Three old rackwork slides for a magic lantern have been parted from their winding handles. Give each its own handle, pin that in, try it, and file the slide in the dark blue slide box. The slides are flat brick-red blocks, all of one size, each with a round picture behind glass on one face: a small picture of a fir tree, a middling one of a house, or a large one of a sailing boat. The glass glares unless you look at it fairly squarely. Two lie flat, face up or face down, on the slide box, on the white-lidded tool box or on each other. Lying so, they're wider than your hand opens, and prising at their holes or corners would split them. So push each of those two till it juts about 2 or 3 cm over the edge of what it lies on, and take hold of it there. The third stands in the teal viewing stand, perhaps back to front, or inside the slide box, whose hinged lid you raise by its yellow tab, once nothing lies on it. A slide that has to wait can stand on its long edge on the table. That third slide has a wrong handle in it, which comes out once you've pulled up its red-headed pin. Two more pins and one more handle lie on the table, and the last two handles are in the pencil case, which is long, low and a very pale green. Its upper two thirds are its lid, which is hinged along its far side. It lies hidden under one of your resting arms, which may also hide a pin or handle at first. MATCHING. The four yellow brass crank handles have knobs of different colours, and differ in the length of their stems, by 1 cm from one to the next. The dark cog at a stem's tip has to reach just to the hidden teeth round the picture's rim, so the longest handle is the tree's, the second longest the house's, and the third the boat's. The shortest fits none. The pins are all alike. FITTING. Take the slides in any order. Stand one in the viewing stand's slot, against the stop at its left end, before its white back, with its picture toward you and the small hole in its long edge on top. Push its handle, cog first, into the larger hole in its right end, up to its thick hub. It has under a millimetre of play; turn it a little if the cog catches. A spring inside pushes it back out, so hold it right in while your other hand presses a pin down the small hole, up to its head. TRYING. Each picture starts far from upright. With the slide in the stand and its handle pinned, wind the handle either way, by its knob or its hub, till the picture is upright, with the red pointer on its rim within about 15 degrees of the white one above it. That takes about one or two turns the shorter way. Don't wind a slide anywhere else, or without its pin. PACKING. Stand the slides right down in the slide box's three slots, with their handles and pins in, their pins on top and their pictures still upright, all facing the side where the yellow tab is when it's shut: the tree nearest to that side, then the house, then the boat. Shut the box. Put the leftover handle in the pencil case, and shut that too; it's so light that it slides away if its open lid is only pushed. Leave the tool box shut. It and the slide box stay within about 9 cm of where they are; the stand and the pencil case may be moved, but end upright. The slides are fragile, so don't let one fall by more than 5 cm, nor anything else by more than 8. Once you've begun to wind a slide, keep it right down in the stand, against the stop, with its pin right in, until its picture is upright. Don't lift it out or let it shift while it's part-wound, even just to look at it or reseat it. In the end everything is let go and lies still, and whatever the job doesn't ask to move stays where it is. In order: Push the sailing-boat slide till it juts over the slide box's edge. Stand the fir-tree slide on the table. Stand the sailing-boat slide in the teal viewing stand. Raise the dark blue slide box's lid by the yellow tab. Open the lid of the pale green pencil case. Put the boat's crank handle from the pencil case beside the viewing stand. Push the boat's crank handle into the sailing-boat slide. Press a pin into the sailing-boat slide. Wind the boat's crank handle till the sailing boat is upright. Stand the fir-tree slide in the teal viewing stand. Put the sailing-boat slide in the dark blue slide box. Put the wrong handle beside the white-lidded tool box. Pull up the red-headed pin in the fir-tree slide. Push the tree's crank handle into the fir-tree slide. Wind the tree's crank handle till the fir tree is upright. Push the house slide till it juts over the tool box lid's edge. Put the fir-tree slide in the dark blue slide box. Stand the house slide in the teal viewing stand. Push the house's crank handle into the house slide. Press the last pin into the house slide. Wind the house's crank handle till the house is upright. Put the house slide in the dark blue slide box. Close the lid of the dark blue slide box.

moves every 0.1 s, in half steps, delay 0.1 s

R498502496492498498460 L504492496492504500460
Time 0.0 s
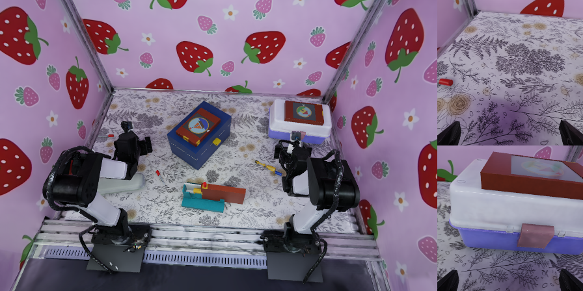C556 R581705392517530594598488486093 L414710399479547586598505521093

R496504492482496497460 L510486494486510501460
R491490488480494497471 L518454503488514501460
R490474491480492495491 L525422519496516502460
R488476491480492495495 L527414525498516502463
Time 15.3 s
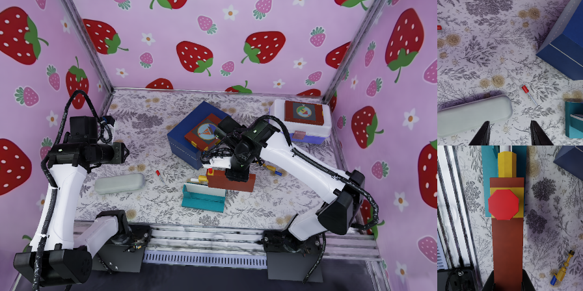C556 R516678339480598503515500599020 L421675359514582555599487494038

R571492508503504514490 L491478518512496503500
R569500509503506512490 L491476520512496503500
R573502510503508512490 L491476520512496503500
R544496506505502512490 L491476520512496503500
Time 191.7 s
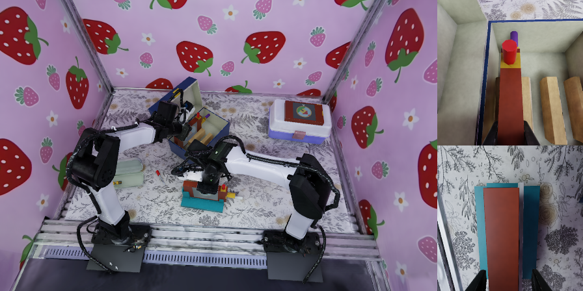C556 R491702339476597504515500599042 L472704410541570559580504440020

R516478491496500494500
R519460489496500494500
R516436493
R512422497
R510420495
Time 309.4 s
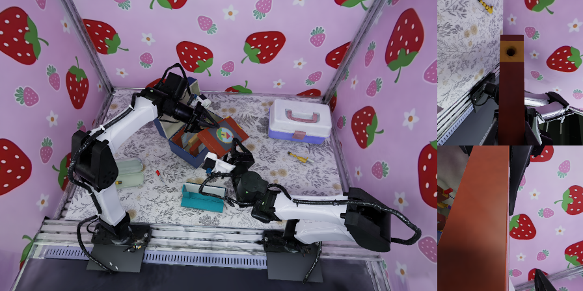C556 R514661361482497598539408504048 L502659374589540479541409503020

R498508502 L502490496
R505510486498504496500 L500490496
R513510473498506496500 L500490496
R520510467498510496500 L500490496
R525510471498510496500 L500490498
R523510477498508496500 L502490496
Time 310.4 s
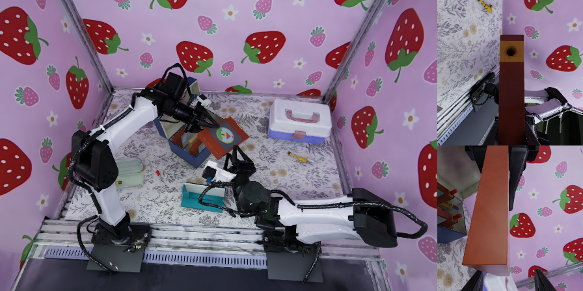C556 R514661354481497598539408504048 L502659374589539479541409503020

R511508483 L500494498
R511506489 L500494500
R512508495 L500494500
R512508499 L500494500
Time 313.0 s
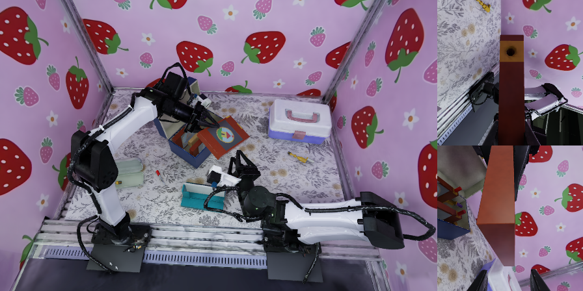C556 R519663352479498598542409507040 L502658374590539479540408503020

R547532528484496501500
R545538528478494497500
R548550532470490494500
R541546528470490494500
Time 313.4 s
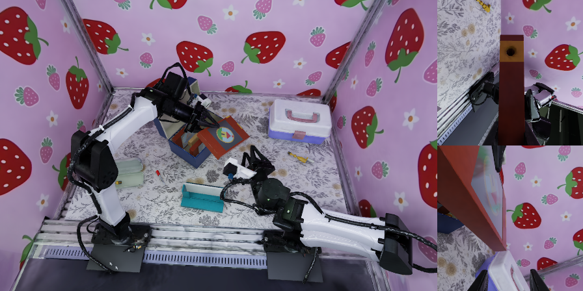C556 R530664357481502598547412511039 L502658374590539479540408503020

R539544526466490494500
R537536528462492496500
R537532528462494498500
R543534526460496502500 L498504494506502502490
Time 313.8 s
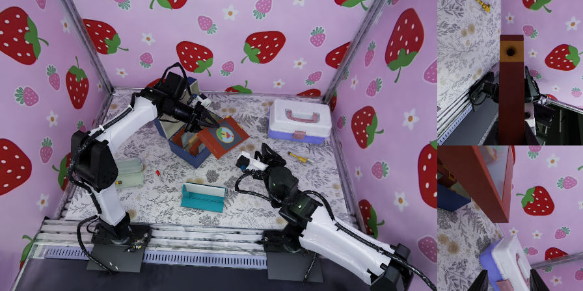C556 R541670363485517597544413522039 L502658374590539479540408503020

R541540524456496504500 L495510486514504501490
R529534521462494504500 L495510484514504503490
R531536520460496506500 L493520476522506507490
R533536522460496508500 L491534472529508511490
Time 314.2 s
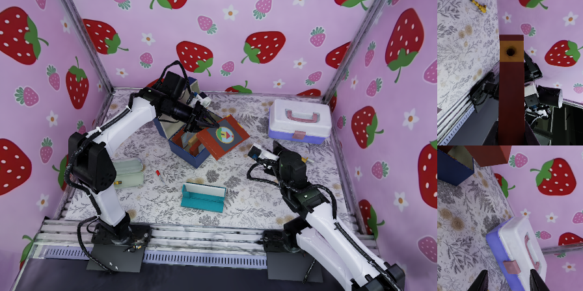C556 R551676367489535593545418536039 L502656372590538479538408495020

R531524520466498510500 L491544476525506515490
R533528520466496510500 L489548479529506517490
R533534520467494512500 L487548477533508518490
R533530520470494510500 L485548479529506519490
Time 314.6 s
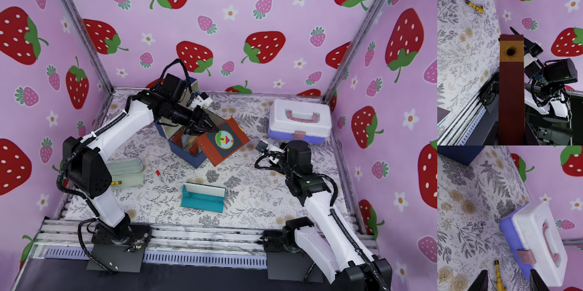C556 R559683371491553584549429550039 L502656368589542480538410479020

R535530522473494511500 L485548477529508521490
R535536522471492512500 L483548479531510520490
R535532522473492511500 L483550481529510521490
R537536522471492514500 L483550479529512521490
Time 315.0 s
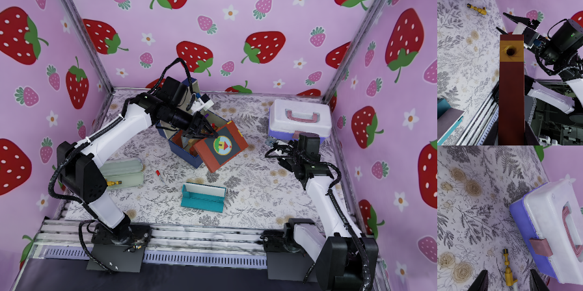C556 R568691375491567574554441560039 L501657364586548482538416461020

R537542522471488514500 L481550477529512523490
R539544520471488516500 L481548479529512521490
R539550518471488516500 L481548477529514523490
R539552516469486516500 L481548479529514523490
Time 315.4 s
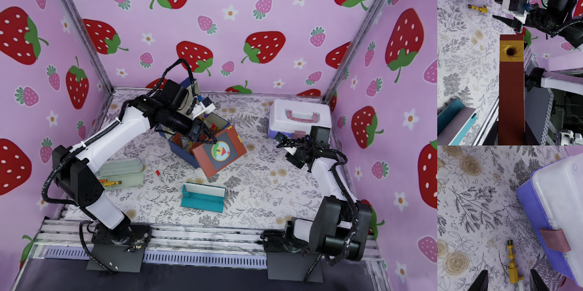C556 R576699379488577562556454568039 L500658360583553484537425445020

R535550514471486516500 L481548481527514523490
R537552512467486518500 L479550479531516522490
R538556508463486520500 L477550477533518524490
R530546504469488518500 L479550481527516523490
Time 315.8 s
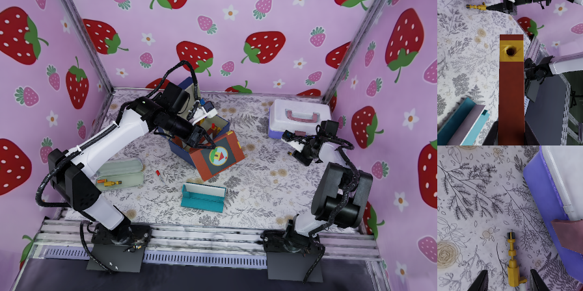C556 R585708383482585549556468576039 L499659355579559485534437430020

R528544499465490520500 L479550479531520522490
R526542493459490522500 L477552479533522524490
R528534495459494524500 L475554473537526526490
R523532485457498524500 L475554471541530526490
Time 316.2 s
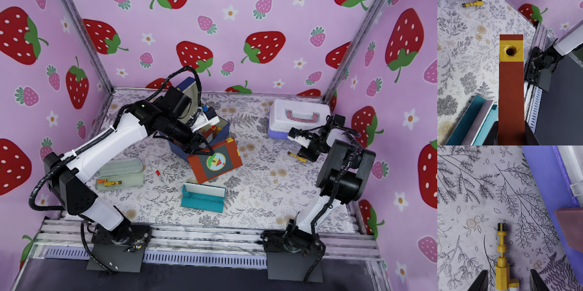C556 R593715387477591535555482581039 L498661351575565486527451417020

R502518470467498522500 L473558473541530528490
R488510469475498519500 L473560475541532528490
R482506467483498517500 L471566477541532528490
R485506473485500515500 L471568479541534528490
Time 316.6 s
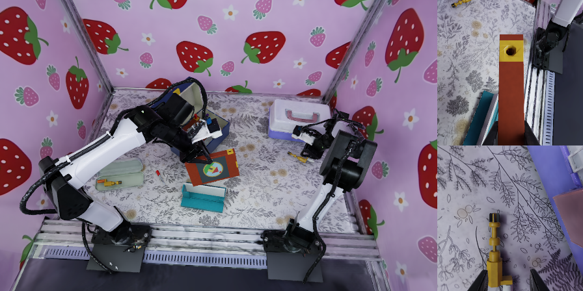C556 R596717388472593526555494583039 L497663345569571487512470405020

R487504479489500513500 L471576481539532528490
R489504481489500513500 L473576487535530526490
R491504484491500510500 L476570495529522523490
R491504486492500508500 L480564505523514519490
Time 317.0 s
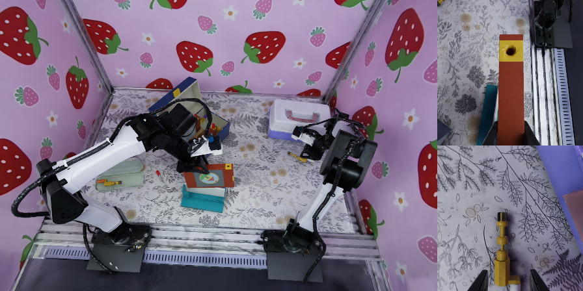C556 R595717386470593522555498583039 L495669339562577487495487401020

R494502490496500506500 L485558511519508517490
R496500496 L489554513517506515490
L491552512515504513490
L489550513513502513490
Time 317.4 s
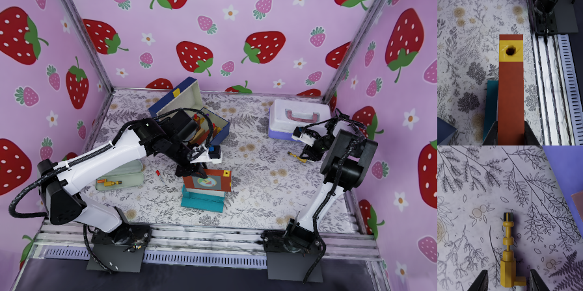C556 R594717385467592521555501583039 L494673338559580488488493401020

L489550513513502513490
L489548511513502513490
L489544511511500511490
L489538513509498512490
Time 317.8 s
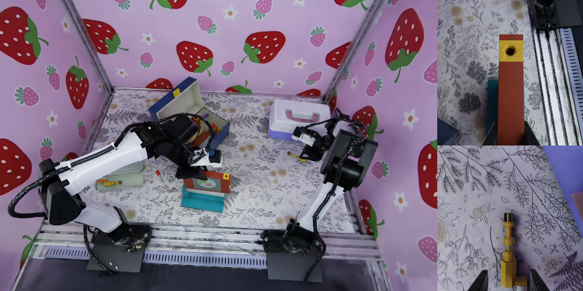C556 R594717385467592521555501583039 L494676338558581488485496401020

L489534513507496512490
L491532514507496512490
L489532513507496512490
L489532513507496512490
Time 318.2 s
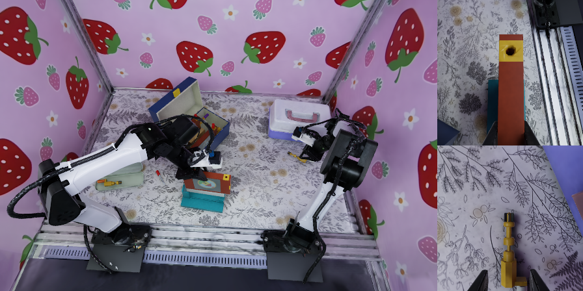C556 R594718385467592521555501583039 L494677338558581489484498401020

L489528511505496512490
L492520508502496508490
L498512506
L500510502
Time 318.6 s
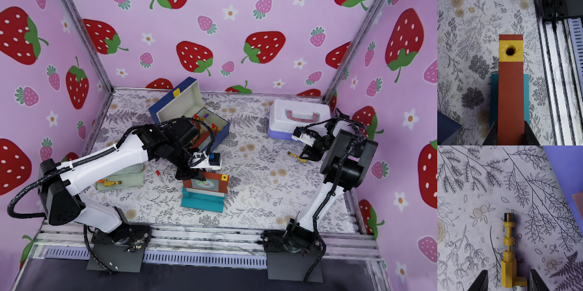C556 R594718385467592521555501583039 L492680339555583492486500401020

L500506500
L502504498
L502504498
L502504498
hold
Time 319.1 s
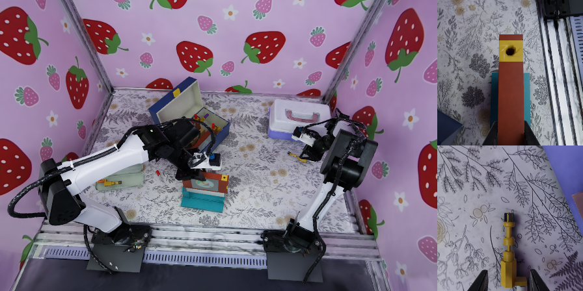C556 R594718385467592521555501583039 L492680339554584492486500401020

hold
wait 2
R500510500 L502510498500500500490
R500518502 L502522496502502498490
R498528502 L502518496
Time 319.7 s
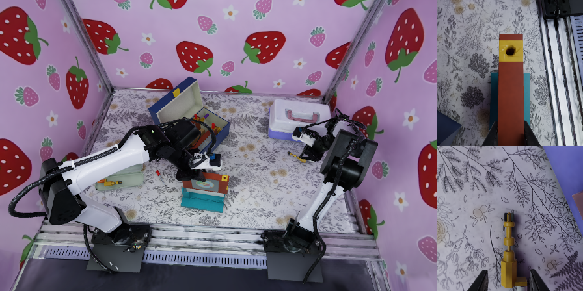C556 R594718385467592521555501583039 L492682339554584492486500401020

R498532502500502498500 L502506498
R496532500 L504490504506500496490
R496528502 L504488504506500496490
R498524504 L502490502
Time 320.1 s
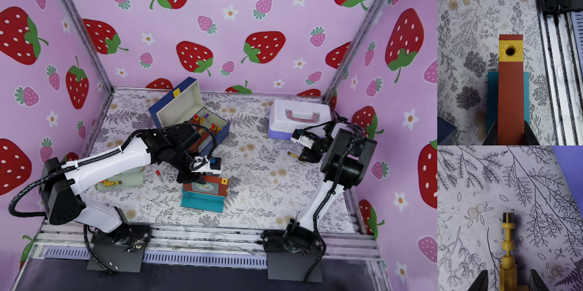C556 R594722385467592520555501583039 L492685338553584491485499401020

R498524502 L500490502
R498524500 L498490502
R496524496 L498490502
R494520496 L500492502
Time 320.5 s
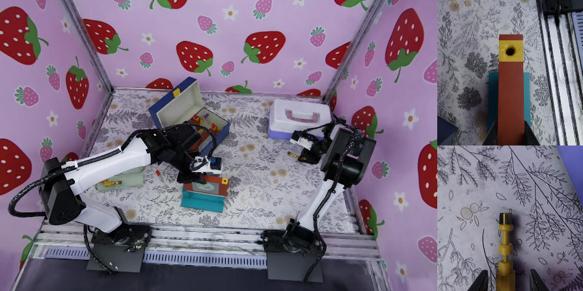C556 R595725385467592521556501583039 L493684338553584492485500401020

R496514498 L500494502
R496508500
R496506500
R496506498
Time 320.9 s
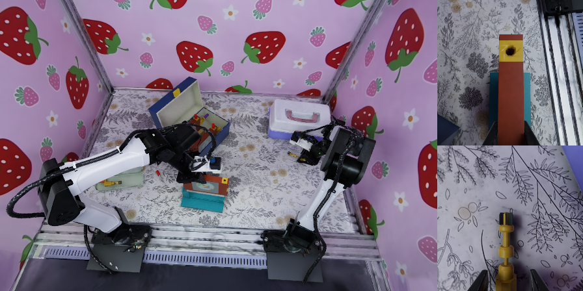C556 R595726385467592521556500583039 L492684338554584493485501401020

R496506498
R496506498
R496504498
R498504498
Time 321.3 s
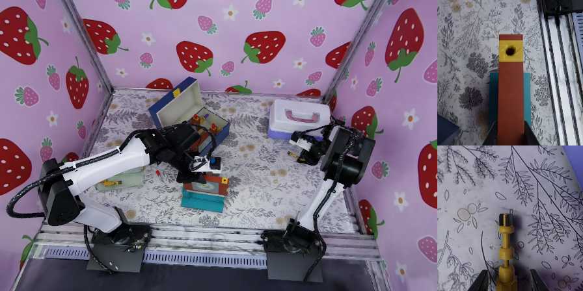C556 R594726385467592522556501583039 L492684338554584493485501401020

hold
hold
hold
hold
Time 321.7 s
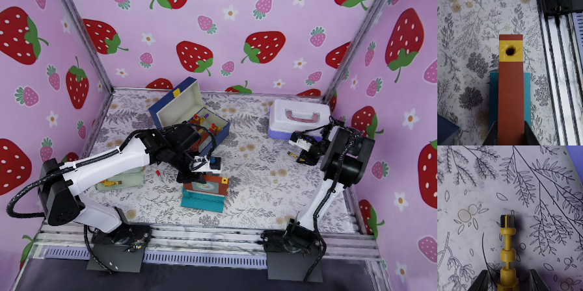C556 R594727385468592521557501582039 L492684338554584493485501401020

hold
L502502500
L502508502
L502514502
L502520502500500498490
L500530500
L496540498
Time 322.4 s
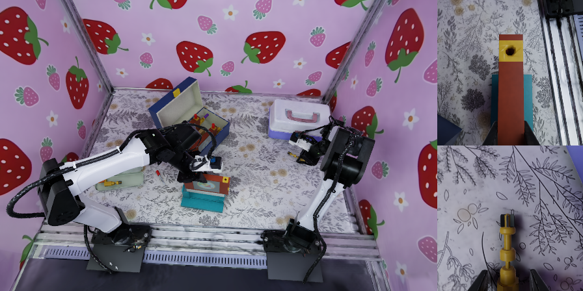C556 R594727385468592521557501582039 L493684339555583494485502401020

L494548496
L494554500500502500490
L494558502
L492556502
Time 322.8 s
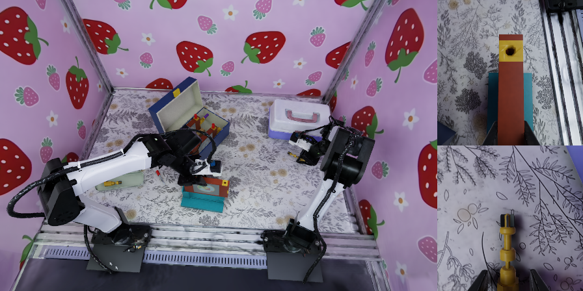C556 R594727385468592521557501582039 L493690338555584493485501401020

L494542502
L494538502
L494534502
L492538500
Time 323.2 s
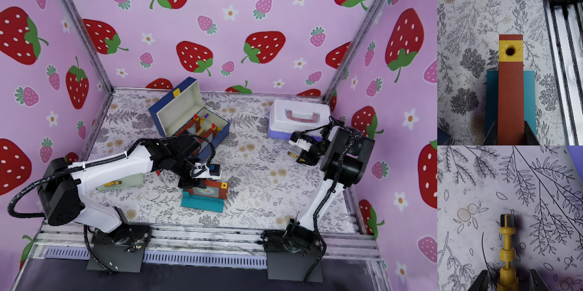C556 R594727385468592521557501582039 L492695338555583493485502401020

L492530500
L494530500
L494530500
L494534498498500502490
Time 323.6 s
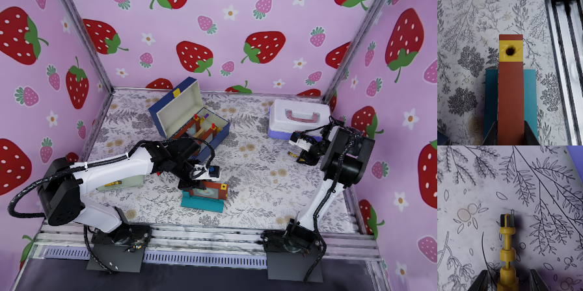C556 R594727385468592521557501582039 L492697338555583494485502401020

L494536498
L494532498
L494530498
L494526498
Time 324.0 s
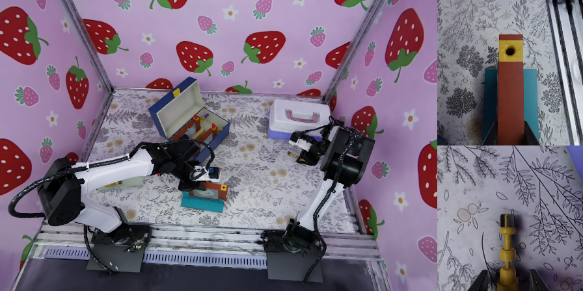C556 R594727385468592521557501582039 L492699338556583494485502401020

L494526498
L494524498
L494524498
L494522498
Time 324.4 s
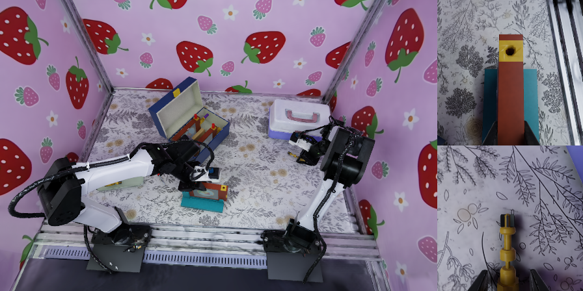C556 R594727385468592521557501582039 L492699338556583494485502401020

L494516498
L496510500
L496506498
L496506498
